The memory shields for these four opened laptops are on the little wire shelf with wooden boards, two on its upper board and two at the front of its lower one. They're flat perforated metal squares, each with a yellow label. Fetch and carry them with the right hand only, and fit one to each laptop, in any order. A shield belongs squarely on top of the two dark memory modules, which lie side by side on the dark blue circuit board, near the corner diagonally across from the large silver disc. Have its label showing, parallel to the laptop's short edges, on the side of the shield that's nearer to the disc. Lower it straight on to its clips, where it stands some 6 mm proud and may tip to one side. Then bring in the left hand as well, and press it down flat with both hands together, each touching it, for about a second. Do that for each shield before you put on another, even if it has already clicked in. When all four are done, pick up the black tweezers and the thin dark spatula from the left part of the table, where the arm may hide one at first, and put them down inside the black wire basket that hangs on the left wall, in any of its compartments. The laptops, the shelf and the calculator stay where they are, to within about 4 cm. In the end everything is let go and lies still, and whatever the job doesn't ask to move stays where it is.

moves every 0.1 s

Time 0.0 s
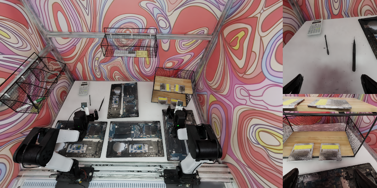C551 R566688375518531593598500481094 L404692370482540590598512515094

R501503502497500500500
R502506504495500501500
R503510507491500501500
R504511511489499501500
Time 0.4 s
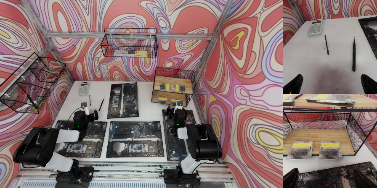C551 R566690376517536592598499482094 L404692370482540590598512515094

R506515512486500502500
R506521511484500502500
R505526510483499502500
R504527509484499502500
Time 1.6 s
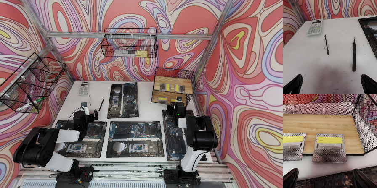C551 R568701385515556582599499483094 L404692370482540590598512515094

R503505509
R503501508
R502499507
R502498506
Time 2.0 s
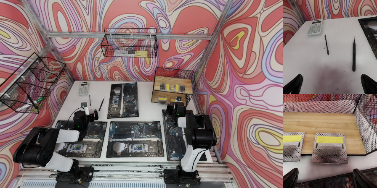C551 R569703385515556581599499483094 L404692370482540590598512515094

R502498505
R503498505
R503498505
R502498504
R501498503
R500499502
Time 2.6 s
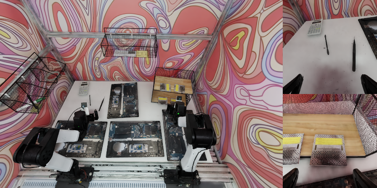C551 R569702386515556581598499483094 L404692370482540590598512515094

hold
hold
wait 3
R501501503
R502503505
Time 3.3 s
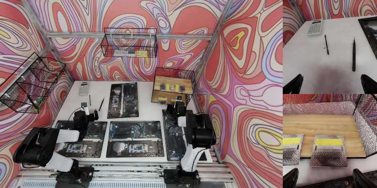C551 R569702387515556582599499483094 L404692370482540590598512515094

R503506508
R504507509
R502505507
R502504506
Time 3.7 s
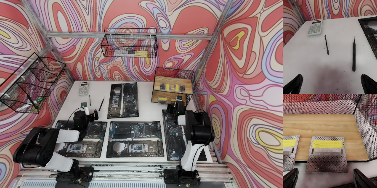C551 R570705389515556581598499482094 L404692370482540590598512515094

R501503506
R501505507
R501504505
R501504505
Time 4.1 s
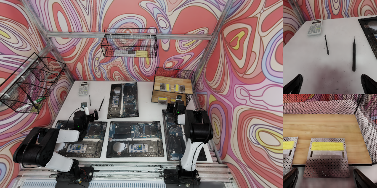C551 R571706391515556582598500482094 L404692370482540590598512515094

R501504505
R501503505
R500502502
hold
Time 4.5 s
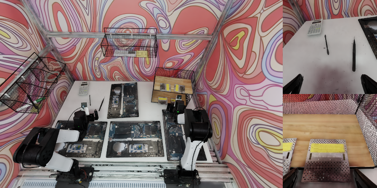C551 R571707393515556582598500482094 L404692370482540590598512515094

hold
hold
R500500500500500499474
R500500500500500499474
R500500500500500500486
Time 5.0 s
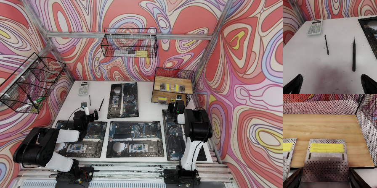C551 R571707393515556582598500482077 L404692370482540590598512515094

R500500500500500500491
R500500500500500500491
R500500500500500500491
R500497497
R499494494
R498491489
R498487484
R497483478
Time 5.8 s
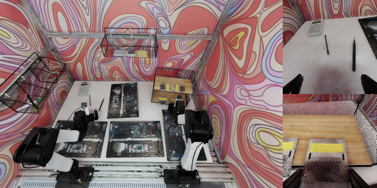C551 R571705391515555582598500482077 L404692370482540590598512515094

R496482476
R492485475
R490488474
R483489474497499500490
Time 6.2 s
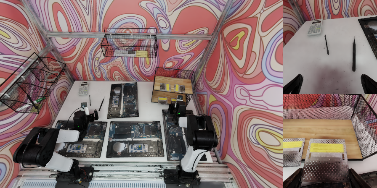C551 R569698386514553584599500484077 L404692370482540590598512515094

R478489474496499500490
R472488475496499500490
R468489476496499501490
R467493476496500501490
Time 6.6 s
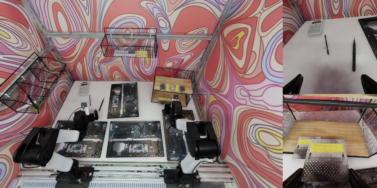C551 R558692382510552585599500489077 L404692370482540590598512515094

R467496476496501501490
R468499477495501500490
R469500478495502500490
R469500481496502500490 L507500504499504498460
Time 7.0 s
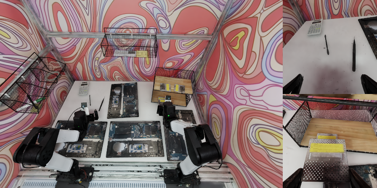C551 R544690378506554584600500494077 L404692370482540590598512515084

R469498484497502500490 L514500507498507495460
R469496488 L523498513497512492460
R469493491500503501490 L530495517497515489460
R467496494500503501490 L536493520496518487460
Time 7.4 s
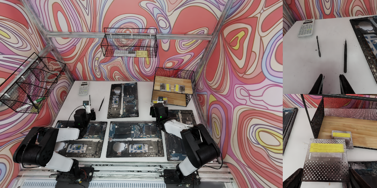C551 R531689376502555584600500497077 L410691373494543590600506504015

R466501494499502500490 L541495519493520486476
R465507494498502499490 L544496519490521485494
R465508494497502499490 L545498518488522485500
R466507496498502499490 L545500515487522486500
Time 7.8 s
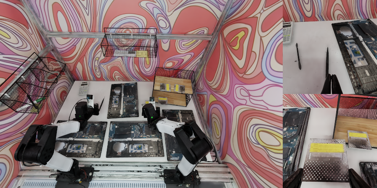C551 R516690375499555584600501501077 L421687381516547587599493486000

R466507497498502499490 L545502512486522487500
R466507498499502499490 L546503511484522488500
R465508498498502499490 L546501511483522489500
R465508498498502499490 L545502510482522490500
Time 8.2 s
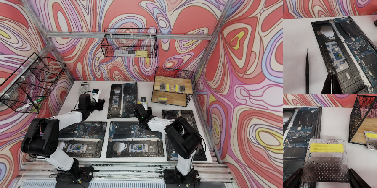C551 R502692376496555583600501504077 L433685387537555575593481468000

R466508499499502499490 L543504507482522491500
R467508499499501498490 L542508505481522493500
R467508499 L543511504480523495500
R469507499498501498490 L543513504480523496500
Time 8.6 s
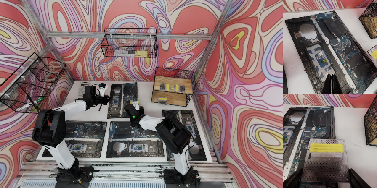C551 R490693378493555583600502507077 L443685393552561560585470457000

R471506499 L542516503480523497500
R485506497498502497490 L529515495484517498500
R490510497498502497490 L525517492484516499500
R494513497498502496490 L522516491485515500500
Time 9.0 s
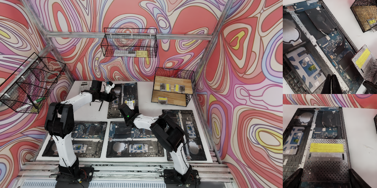C551 R480694379491555583600503509077 L453688396561568541577462448000

R493513498498502497490 L522512498488514500500
R494513497499502497490 L520514495489512500500
R497512496499502498490 L517514491489511500500
R499512497499503498490 L514512492490510500500
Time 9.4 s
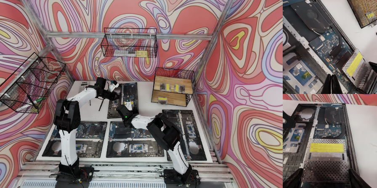C551 R477697379491556582600501510077 L458691398564572528572458444000

R500510498500503499490 L513510494492509500500
R500506498 L510508493494507499500
R501505498 L508506491495505499500
R501506498 L506504491496504499500
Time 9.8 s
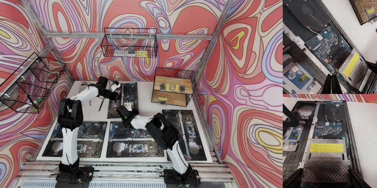C551 R476700379492556582600501510077 L460693398564574522569457443000

R502509498 L506503494497503498500
R503511498 L506502495498503498500
R503509497 L506501496498503498500
R503506497 L505502496498503499500
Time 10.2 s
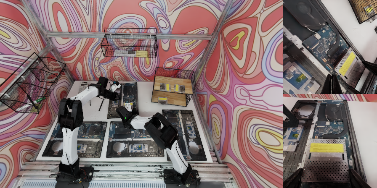C551 R476701379491556582600501509077 L461693397565573520568455442000

R504505496 L503502497
R504505496500502498490 L502502498
R504505496500502498490
R504505496500502498490
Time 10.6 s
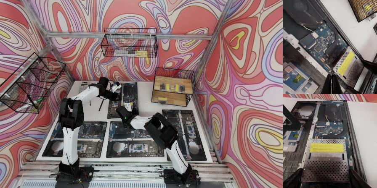C551 R476701379492555583600501509077 L461693396566573518567454442000

R504505496
R504506497
R505505498
R504504498
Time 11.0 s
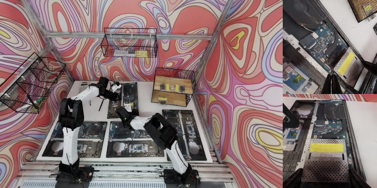C551 R477702379493555583600500508077 L461693396566573518567454442000

R502502499
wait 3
R501502501
R502504501498500500490
R503506501
R503508501498499499490
R502509500
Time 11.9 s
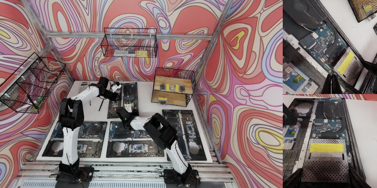C551 R477703378494556583600500508077 L461693396566573518567454442000

R502509500
R501508501
R500506502
R499504502
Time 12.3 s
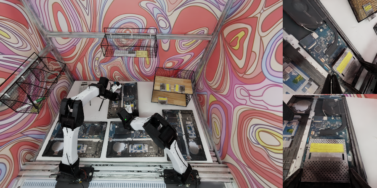C551 R477705378494557582600499508077 L461693396566573518567454442000

R500503502
R500503501
R500503501
R500503501
R500503501
R500502500
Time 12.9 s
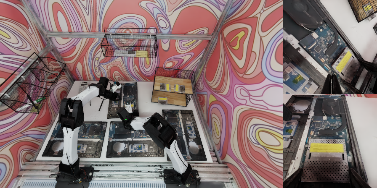C551 R478706378494557582600499507077 L461693396566573518567454442000

hold
hold
hold
hold
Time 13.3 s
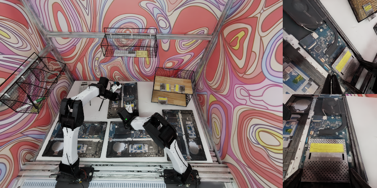C551 R478706379494557582600500508077 L461693396566573518567454442000

hold
R499500499499500500508
hold
R500500500500500500514
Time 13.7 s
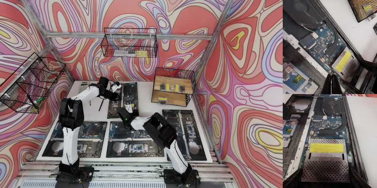C551 R478706379493557582600500508080 L461693396566573518567454442000

hold
R500500500500500500496
R501499500500500500491
R501499500500500500508
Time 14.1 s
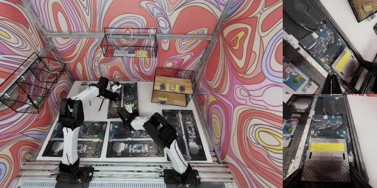C551 R477706378493557582600500509083 L461693396566573518567454442000

R501499500500500500513
R499491501501500501507
R499483501502500502500
R498472502504500504500 L501500500
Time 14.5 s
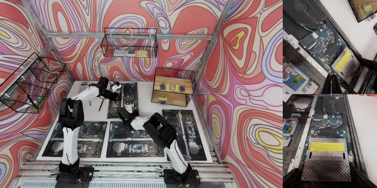C551 R478706378493558581600500509093 L461693396566573518567454442000

R497461504505500507500 L502500499
R498456505505499508500 L505500498
R498456506504498508500 L507501496
R502468505500496506500 L510502494
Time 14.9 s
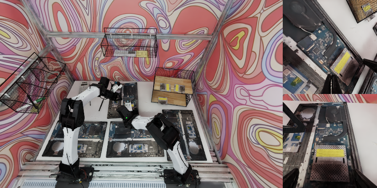C551 R476699379489555583599504510093 L463693396566573518567455441000

R507480505497495504500 L512503491
R509487504496494503460 L513504489
R508489503495493503460 L513502489
R506488502495492503460 L512498490
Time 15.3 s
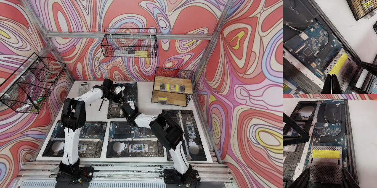C551 R479698380485559579599507514054 L468696394566574516566454441000

R505486502495491504460 L511495491500498499500
R505487501496491504460 L510494492
R504488501496492503475 L510491493
R502493501497493503492 L508494495502498499500
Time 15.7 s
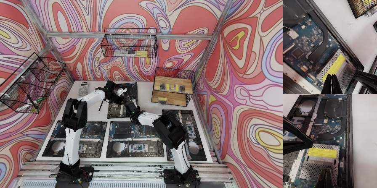C551 R482700380478565573597510520000 L472699391565574515566453442000

R500496501498494503500 L506497495502498499500
R499500501500496503500 L502501497503498499500
R499504501501497502500 L500504499503498499500
R498506503502498503500 L499505500503499499500
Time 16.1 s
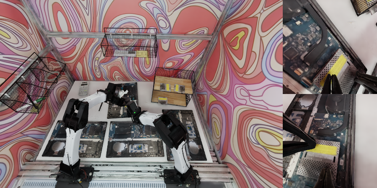C551 R483702379475567570596511524000 L474703390566574516567453442000

R497507505503499503500 L499505500
R497505505503500502500 L499504499
R498505505502500502500 L498507497
R498503505503500502500 L498509497
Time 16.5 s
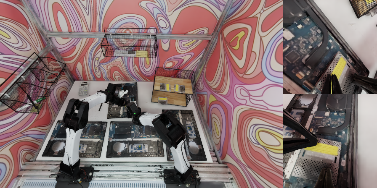C551 R482705380474566570596512524000 L474703391566573518566454441000

R499504504 L497510495
R500507503 L497512494
R501510502 L496515493497499501500
R502510501 L496515493497499501500
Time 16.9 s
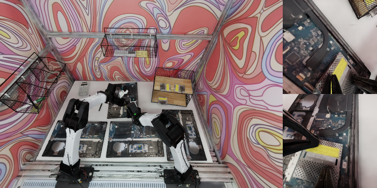C551 R482705380473564572596513525000 L474703392567572520566455440000

R503512500 L496516492496499501500
R504513499 L495518491496499501500
R504513499 L495517491496499501500
R504514498498500498500 L495517490495499501500
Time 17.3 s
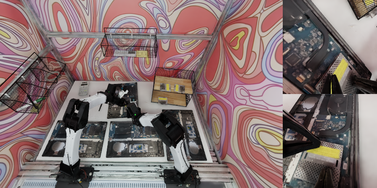C551 R481704381472562573596514525000 L474704392567571521566455439000

R505514498497500498500 L494517490495499502500
R505514498497500498500 L494517490494499502500
R505514497497500497500 L494517490494499502500
R505514497497500497500 L494516490494499502500
R505514497497500497500 L495516490494499502500
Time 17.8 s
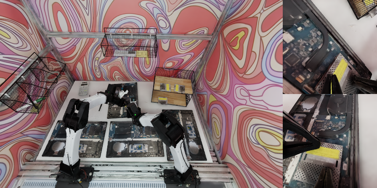C551 R481705381472562573596514525000 L474704392568571521565455439000

R504513497497500498500 L495515490495499502500
R504511496497500498500 L497509494496499501500
R504511496497500498500 L497509494496499502500
R504510496497500497500 L497507495497499502500
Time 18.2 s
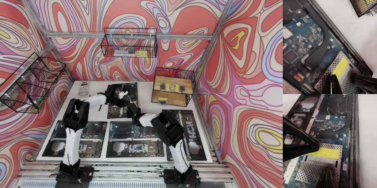C551 R481705381472562573596514525000 L474706391568571520565454440000

R505510496497500497500 L497507496497499502500
R505510496497500497500 L497507496497499502500
R504510496497500497500 L497507496498499502500
R504510496497500498500 L497507496498500502500
R504510496497500498500 L497507496498500502500
R504510496497500498500 L497507496498499502500
R504510496497500497500 L497507496497499502500
R505510496497500497500 L497507496497499502500
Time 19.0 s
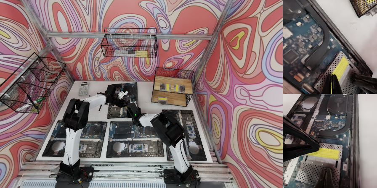C551 R481705381472562573596514525000 L474706391568570520565453440000

R505510496497500497500 L497507496498500503500
R505511496497500497500 L497507496498500503500
R505512496497500497500 L496508496498499503500
R505513495497500497500 L496509495497499503500
R505513495497500498500 L496510495497499503500
R505514495496500497500 L496510495497499503500
R505514495496500497500 L495511495498499503500
